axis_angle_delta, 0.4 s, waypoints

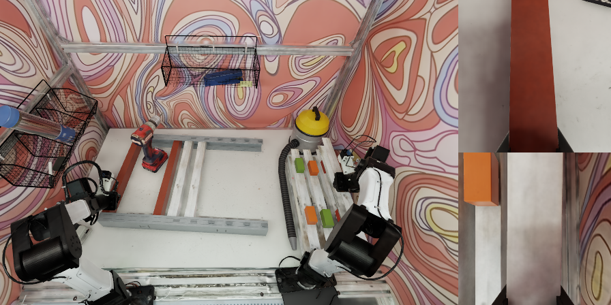R 266 -489 154, 41 -7 -91, -13 -99 2, 34. L 377 393 35, 63 -11 -77, -17 -99 0, 30. Camera -118 -16 872, 63 -8 -77, -12 -99 1

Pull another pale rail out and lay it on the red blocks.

right position: -0.3 0.1 -1.4; rotation: 0.33 0.88 -0.35 1.5; gripper: 5.2
left position: -0.3 -0.3 -0.7; rotation: -0.72 0.63 0.30 1.7; gripper: 0.0
